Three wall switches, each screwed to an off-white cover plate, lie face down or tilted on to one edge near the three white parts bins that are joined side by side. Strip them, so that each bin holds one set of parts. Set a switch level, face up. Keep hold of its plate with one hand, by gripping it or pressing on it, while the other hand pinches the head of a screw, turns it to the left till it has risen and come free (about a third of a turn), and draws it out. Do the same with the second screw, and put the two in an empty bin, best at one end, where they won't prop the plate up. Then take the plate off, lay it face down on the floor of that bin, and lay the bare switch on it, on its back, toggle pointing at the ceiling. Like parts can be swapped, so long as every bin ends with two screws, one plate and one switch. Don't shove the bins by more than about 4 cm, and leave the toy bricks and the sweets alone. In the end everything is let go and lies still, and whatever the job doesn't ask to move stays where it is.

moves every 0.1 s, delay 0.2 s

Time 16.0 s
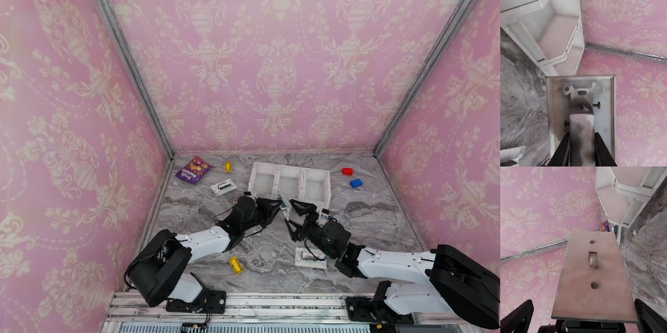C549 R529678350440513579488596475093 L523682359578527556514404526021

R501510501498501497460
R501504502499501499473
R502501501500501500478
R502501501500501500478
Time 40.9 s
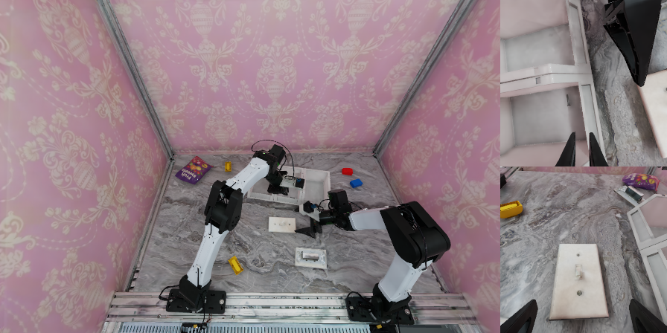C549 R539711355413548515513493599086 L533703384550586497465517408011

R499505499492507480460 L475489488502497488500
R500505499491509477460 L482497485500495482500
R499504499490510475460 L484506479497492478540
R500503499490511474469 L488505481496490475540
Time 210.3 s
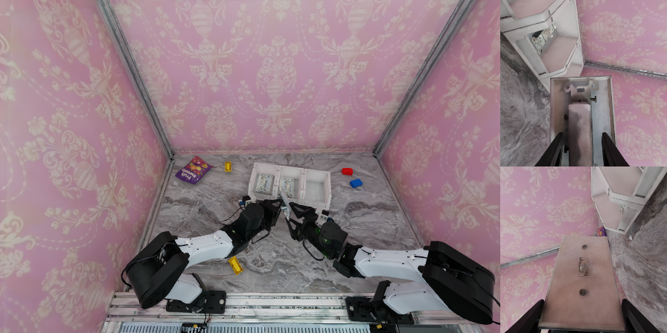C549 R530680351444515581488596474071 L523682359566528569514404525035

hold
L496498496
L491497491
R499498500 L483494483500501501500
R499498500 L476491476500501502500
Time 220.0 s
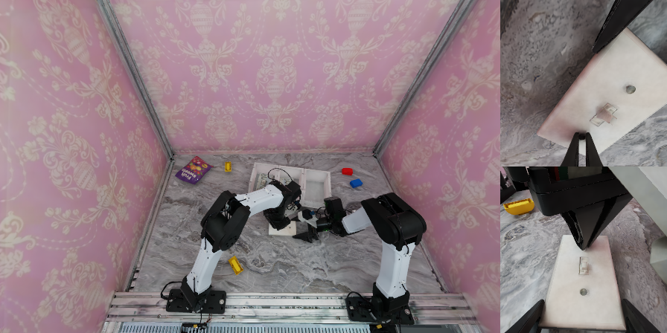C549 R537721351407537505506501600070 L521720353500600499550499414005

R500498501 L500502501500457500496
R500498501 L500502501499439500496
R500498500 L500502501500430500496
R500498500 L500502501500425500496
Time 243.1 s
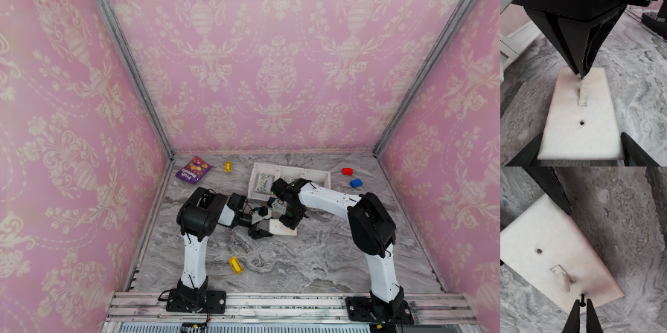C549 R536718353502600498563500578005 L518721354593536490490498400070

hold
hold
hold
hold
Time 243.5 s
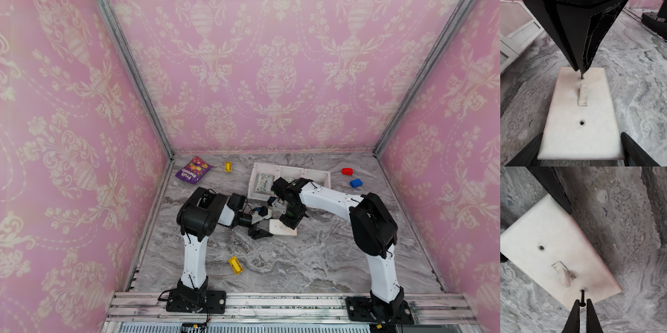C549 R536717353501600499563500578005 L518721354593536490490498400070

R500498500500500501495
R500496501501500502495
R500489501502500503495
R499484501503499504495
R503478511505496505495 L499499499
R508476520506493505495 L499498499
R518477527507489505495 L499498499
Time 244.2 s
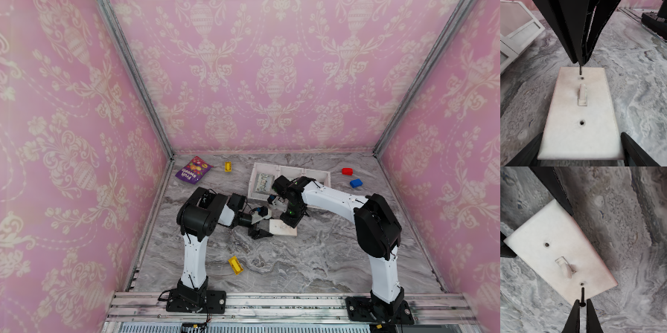C549 R535712353498600502562499579005 L518721354593536490490498400070

R523477531508487506495 L500498500
R523480528508485506495 L500498501
R525483525509483507495 L500498501
R527487522509482507495 L500498501
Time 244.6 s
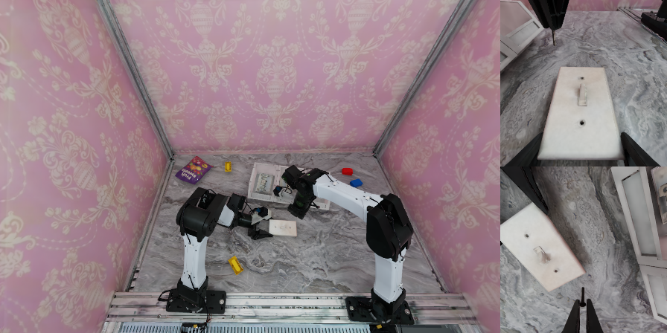C549 R542705361494600508557496582005 L518721353593536490491498400070

R527490520508482507495 L500498501
R526492524509481508495 L500498501
R522495527509480508495 L501498501
R517498524508482508495 L501498501
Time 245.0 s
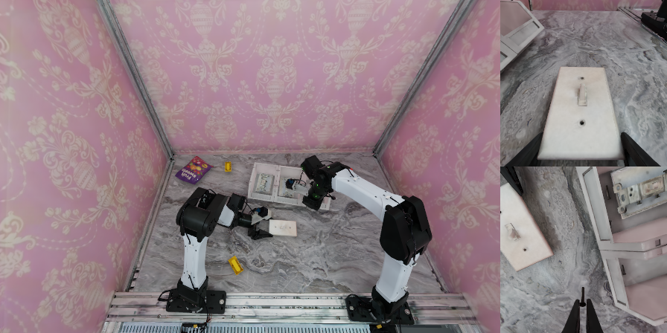C549 R555699369488598516545491589005 L518721353593536490491497400070

R508502524507484507495 L501498501
R500505522506486507495 L501498501
R496507522505488506495 L500498501
R495509522504491505495 L500498501
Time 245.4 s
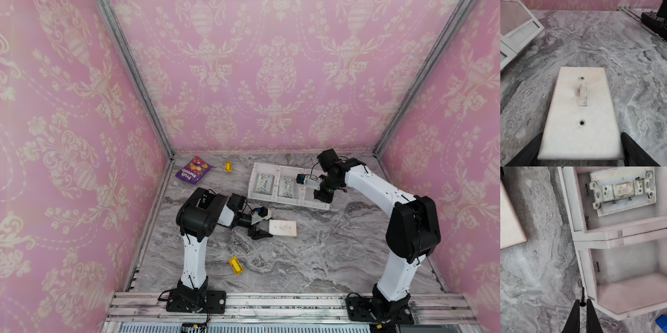C549 R562698375481596521534487593005 L518721353593536490491497400070

R495510521503493505495
R494511517502494504495
R495510516501495504495
R494510516501496504495
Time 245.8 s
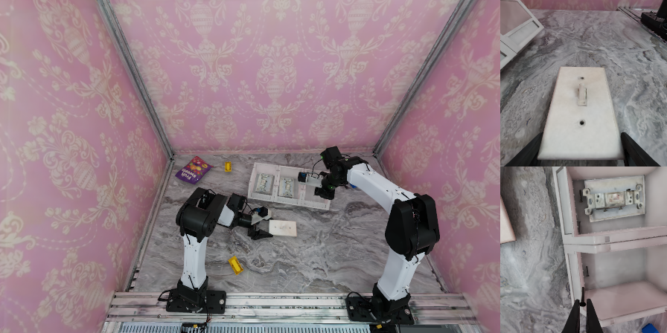C549 R563698379478595522529484594005 L518721353593536490491497400070

R495511517501496504495
R496512516501496504495
R495512514501496504495
R495510512500497504495
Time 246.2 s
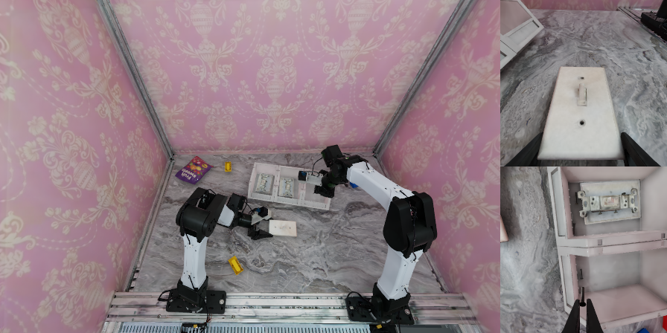C549 R563698382476594523526483595005 L518721353593536490491497400070

R494509509500498504495
R494509508500498503495
R494510507499499503495
R494510507499499503495
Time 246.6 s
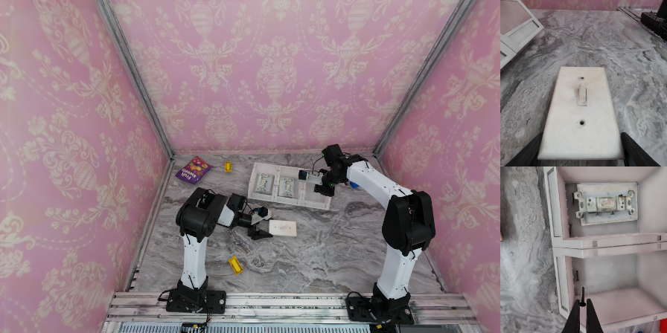C549 R563698383476594524525483595005 L518721353593537490491497400070

R495508506
R497505504
R499500503
R499499502
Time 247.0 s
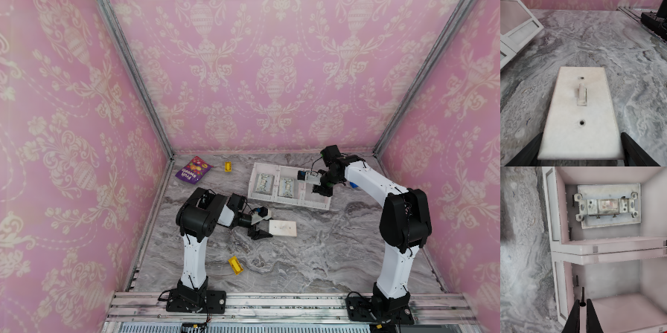C549 R562701384473594522525485596005 L518721353593537490491497400070

hold
hold
hold
hold
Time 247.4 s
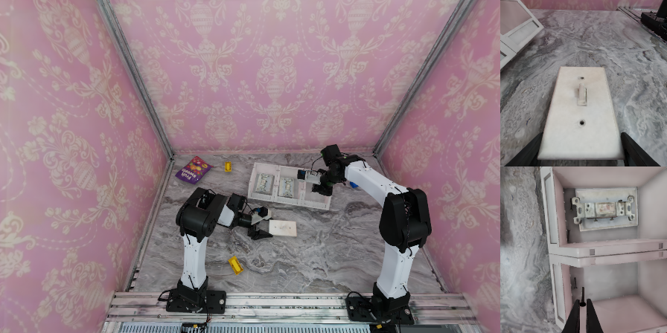C549 R562701385473593523525484596005 L518721353593537490491497401070

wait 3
R500505499 L501498501
R500510499498500499495 L501497501501500499490
R499521499495500499495 L501496501
R499532498492500498495 L501495501502500499490
R498536498491499498495 L500495501
R496533499492499498495 L500496501
R495525501494499498495 L500497500
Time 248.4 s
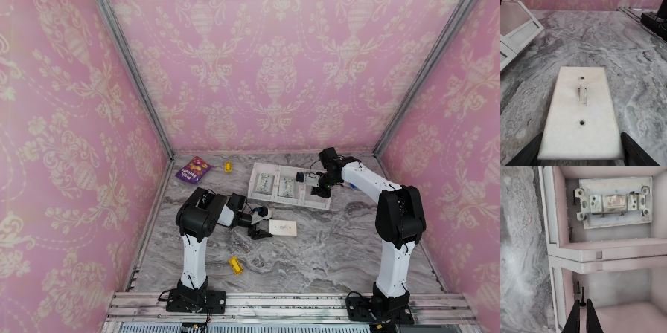C549 R562710385474595516525491597005 L518720353593536490491498400070

R495520501496499499495
R496515499496499499495 L500496500
R497513497497499499495 L500494500502500499490
R496509498 L500490499503500498490
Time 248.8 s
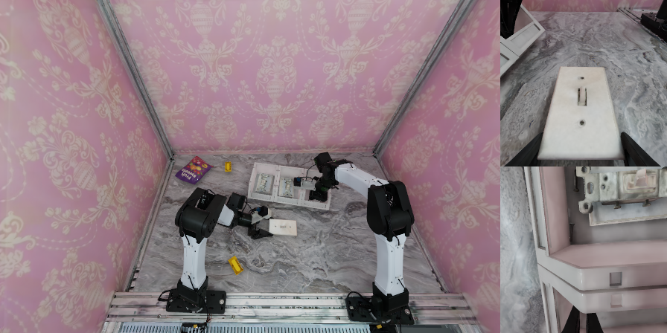C549 R562718385476597510524496597005 L518720354593536491491498400070

R496506497498499499495 L500487499504500498490
R496504497 L499482498504500498490
R496502497 L499478498503500498490
R497501497 L500471495504500497490
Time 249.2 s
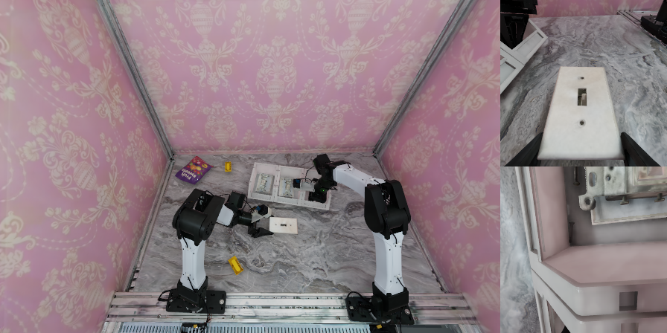C549 R561720385476597508524498597005 L518716354593535492491502400070

R497501497 L501466493504501497490
R497501496499499500514 L502462489507502494490
R498501496499499500506 L505461487510503492490
R499501497 L504475487507503493490
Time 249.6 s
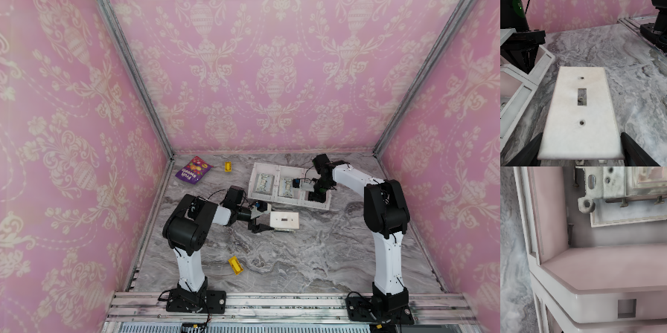C549 R561720386476597508524497597007 L519703355595531496491514401070

R500501498 L506473488509503491490
R501501498 L507467489512504489490
L506471490511504490490
R501496499500500500500 L507463490514504488490
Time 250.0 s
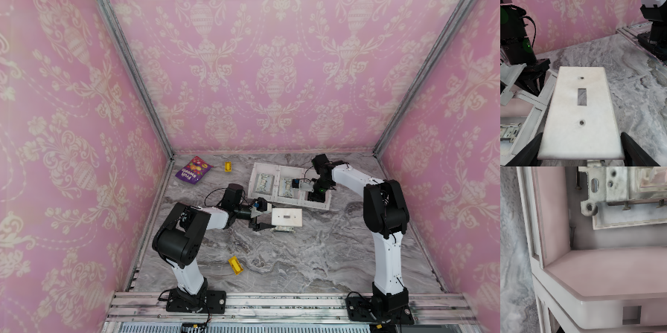C549 R560720385476597508523497597011 L520694351597525497490525404070

R502491499502501500500 L507461489516504487490
R502491499 L506469490512504490490
R503479499504501501500 L507463490515504489490
R505467500507501502500 L507459489517504487490
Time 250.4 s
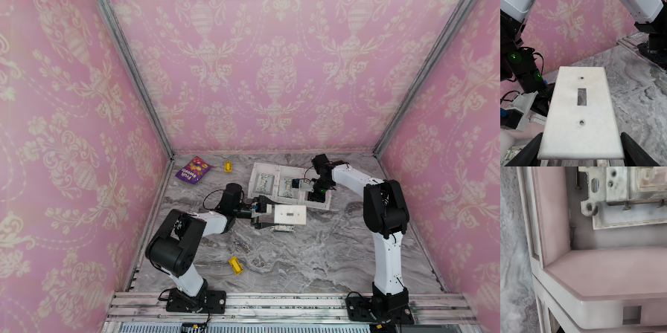C549 R560721385476597508523498597011 L522683349599515497491540409070

R505462501508502502500 L508453487520504486490
R505461501509502502500 L508451486521505485490
R504471501506501502500 L505463490515503489490
R504483499503501501500 L505463491515503489490
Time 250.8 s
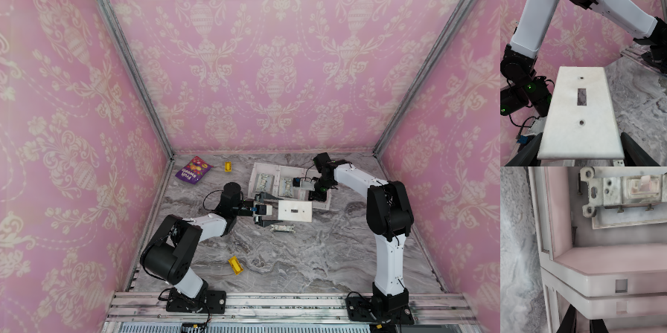C549 R560715385475596512524494597011 L524673347600506495493555417070

R504489498 L506460491516503488490
R503490499 L506465493514503489490
R503481497 L507457493517503488490
R503473495 L507452492519503486490
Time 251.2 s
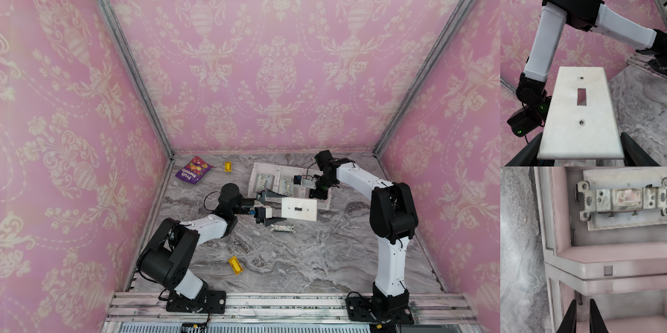C549 R560712385475596514524492597011 L526663343600497492496568426070

R501457488501502504500 L508446490521503485490
R499443484500504507500 L507444489522503484490
R497439479499506512500 L505455491518502487490
R497442475497508516500 L503466494513501489490
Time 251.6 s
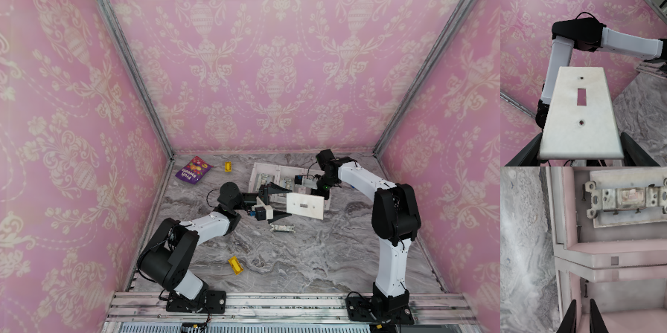C549 R561706382473596512524494597011 L529649340598486484502582443070

R498455475495508515500 L502478497508500493490
R498461472492509516500 L501486499522495492490
R497464469490509517500 L501491501538491490490
R497467471491508516500 L501493502542490489490
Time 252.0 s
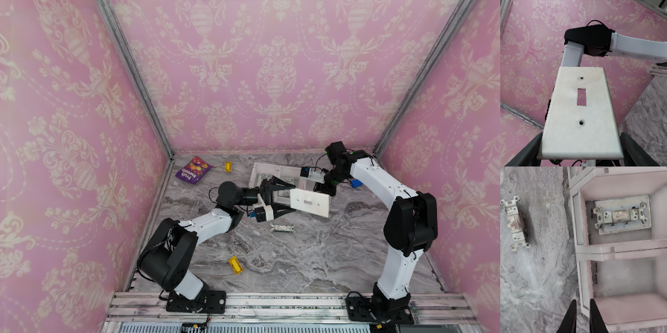C549 R560692377463592513529498596011 L529642338596481481508588454070

R497463470492508517540 L501493502550488488490
R495461469491509518540 L501494502556486487490
R496465471492508516540 L501495503552487488490
R495463470491508517540 L502495503554486488490
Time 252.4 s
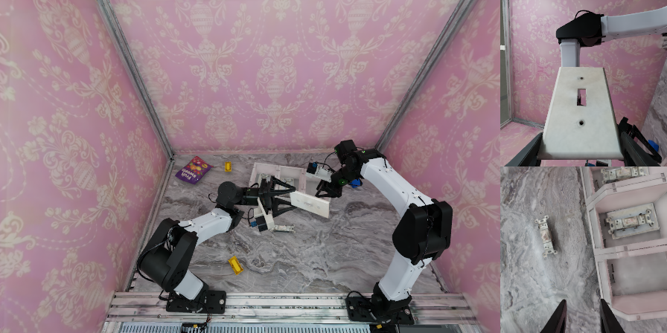C549 R559681369449586510536511593050 L529641338596481481519598500070

R495462469491508518533 L502495503557486487490
R496466472491508517513 L501495503552487488490
R496463471491508517500 L501495503536490491490
R495461469491508518500 L501495503521494494490
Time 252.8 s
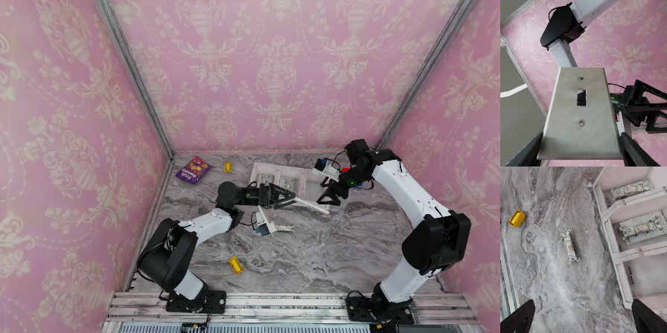C549 R558671361438578508539523589092 L530641338596481481526582551070

R495465472491508517500 L501495503511496496490
R495463470491508518500 L501495503505497497490
R495462470490508519500 L501495503503498498490
R496466473491507517500 L501495503502498498490
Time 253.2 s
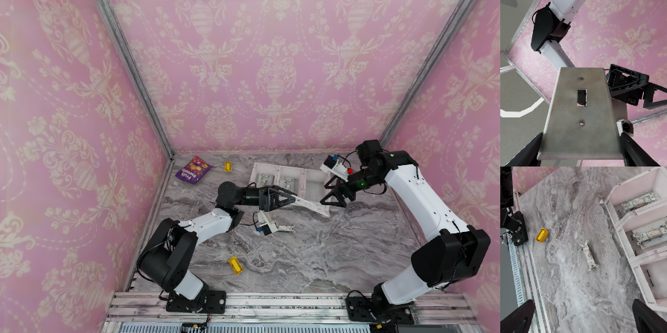C549 R557661353427568508541534584092 L530641338596481481527571565070

R496463472491507518500 L501495503
R495462471491508518500 L501496503
R496465473491507517500 L501498503
R496467475492507516500 L501499502
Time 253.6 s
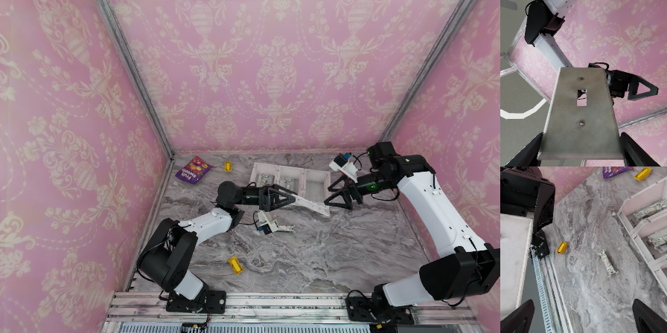C549 R556652347419559509541544580092 L530641338596481481527570566070

R496471479492506515500 L501499502
R497476482492505513500
R498478486494504511500
R499481489495504510500
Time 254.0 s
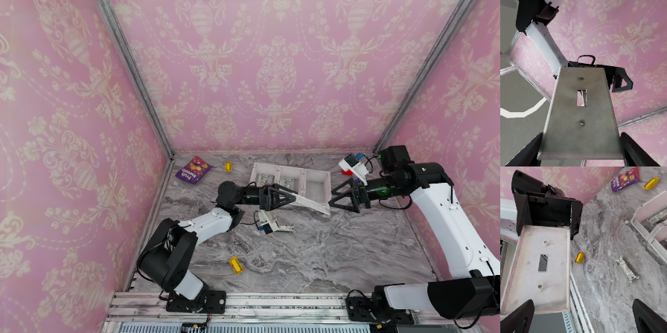C549 R555642338412547511539556573092 L530640339596480482527569567070

R499486491496503508500
R499488493497503507500
R499488494499502506500
R500487495499502506500
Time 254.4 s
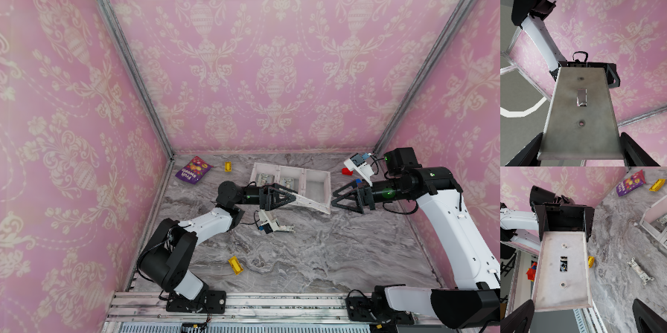C549 R555639335410542511537562569092 L530640339596479482527569567070

R500487494500502506500
R500487495500502506500
R500489496501502505500
R500492498501501504500
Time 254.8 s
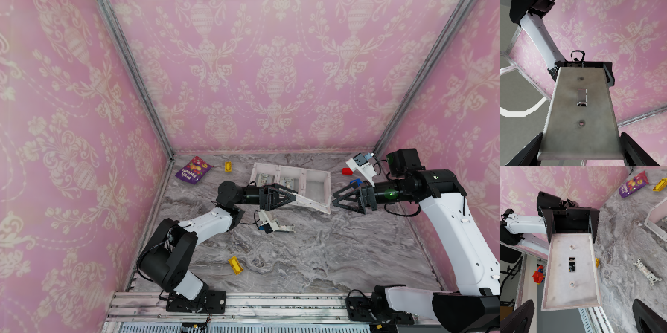C549 R555637334409539512536565567092 L530640339596479482527569567070

R501494500501501503500
R501496501
R501496501
R501496501
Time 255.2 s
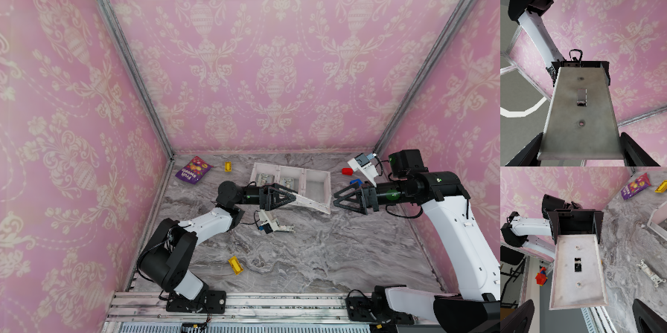C549 R555635333408537512535566567092 L530640339596479482527569567070

R500496500
R500497500
R500498499
hold
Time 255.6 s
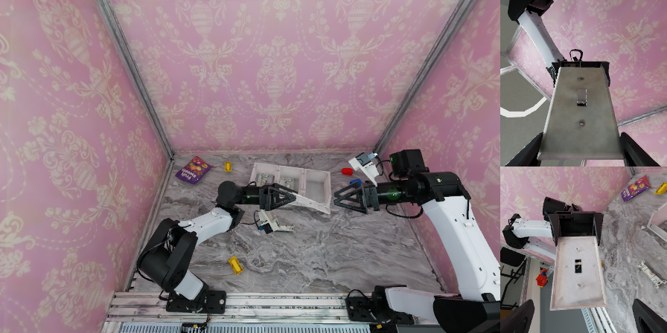C549 R555635334407536513535566567092 L530640339596479482527569567070

hold
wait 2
R499502499
R497504498500499499500
R493509495499497499500
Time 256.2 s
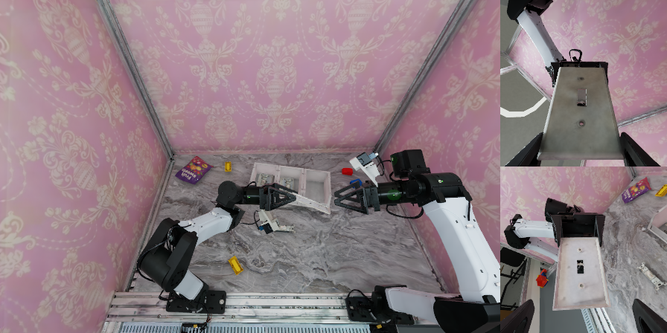C549 R555635333407535513534566567092 L530640339596480482527569567070

R491511494499496499500
R492510494498496499500
R493508495499496499500
R493507496500497499500
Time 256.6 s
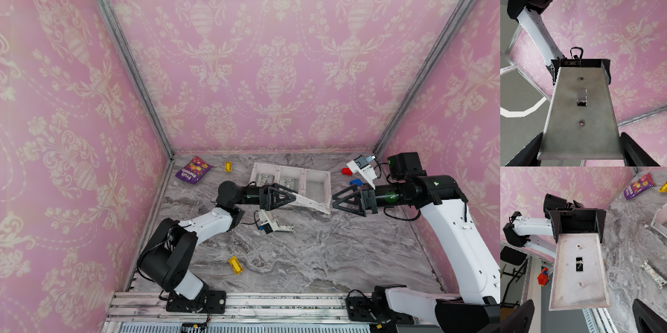C549 R553637332407535511533567566092 L530640339596480482527569567070

R493508495500497499500
R493508495500497500500
R495504497
R495505497500497499500
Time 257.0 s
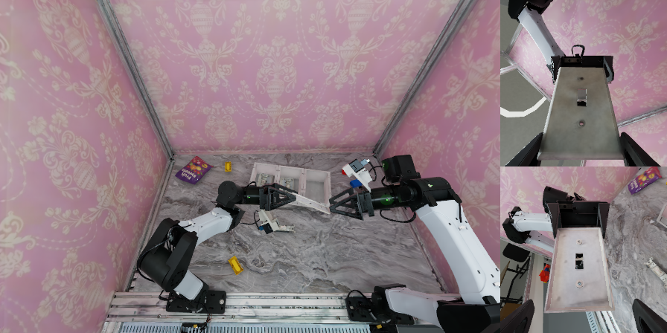C549 R551640331407535507531568566092 L530640339596480482527570567070

R494504496500497499500
R495504497
R496504498
R498502499
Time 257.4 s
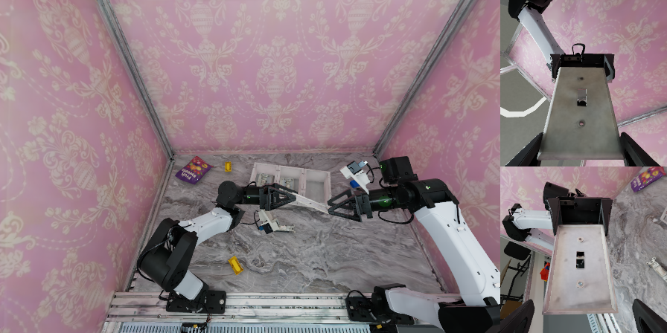C549 R550641330407535505529568567092 L530640339596480482527570567070

R498502499
R498502499500499499460
R498502499500499499460
R498502499500499499475
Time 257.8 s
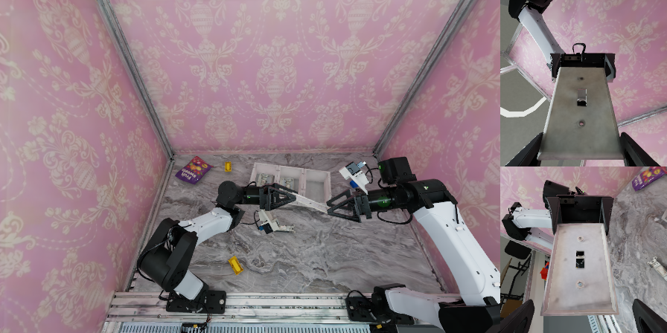C549 R550641329406535505529568567073 L530640339596480482527570566070

R499502500500500499478
R499502500500500499478
R499502500500500499478
R499502500
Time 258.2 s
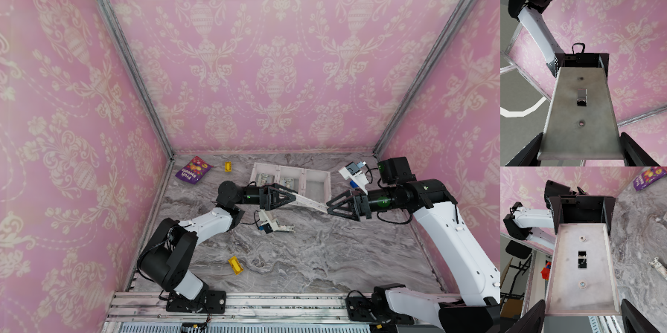C549 R550641329406535505529568567070 L530640339596480482527570567070

R500503500
R500503500
R500502500
R500502500
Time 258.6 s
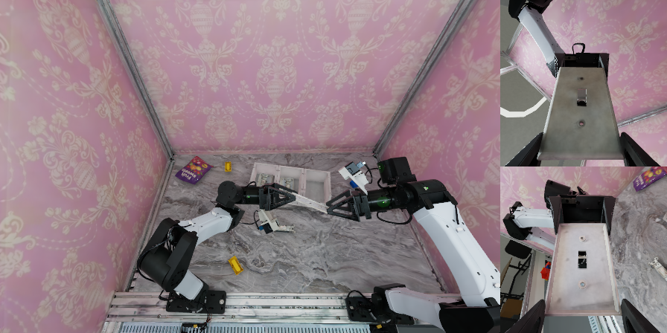C549 R550641329406535505529568567070 L530640339596480482527569567070

R500502501
R500502501
R500502501
R500502500 L500500500499500500514
R500502501 L500500500499500500510
R500502501 L500500500499500500509
R502499502
R502499502
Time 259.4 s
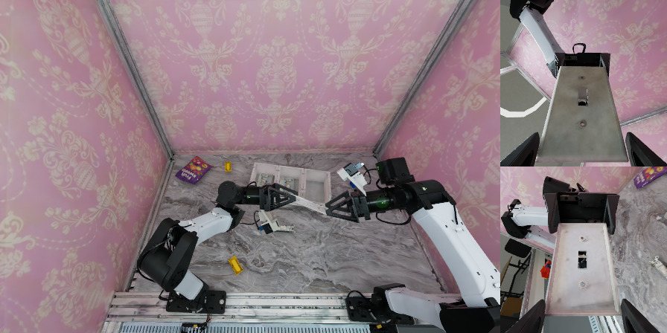C549 R549642329407536504529568567070 L530640339596480482527570566081

R501498502
L494502502
L488503503
R501498500 L479506506498499500500
R501498500 L473510508496499501500
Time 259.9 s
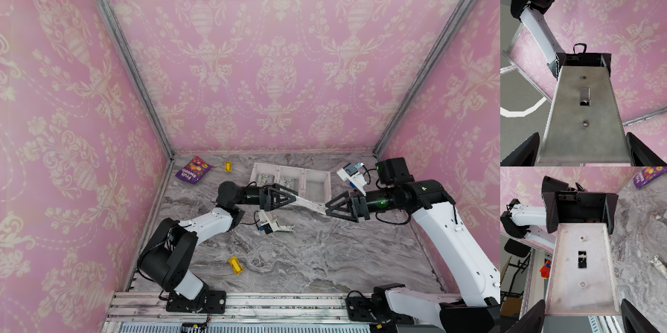C549 R549642329407536504529568567070 L529639339596479482528570566080

R502502505500502499490 L478512511488499502500
R503506510500505497490 L486511513482499502500
R506516521499510492490 L493510516477498502500
R509525531499515488490 L496510520474496502500
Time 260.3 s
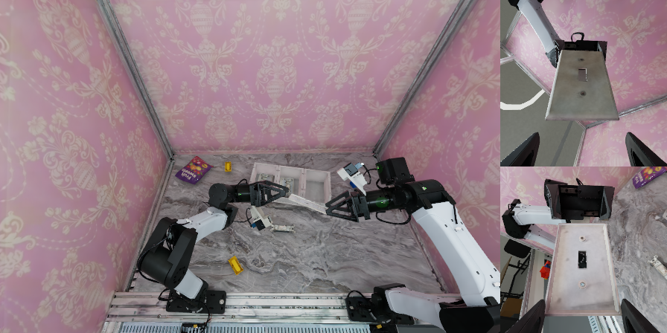C549 R549642329407536504530568567070 L523640343597477487525573563080

R509522527499514489490 L497510518478496502500
R510524532499516488490 L498512521476495502500
R511526536499518487490 L497513524475494501500
R510523531499516489490 L497512522478494501500
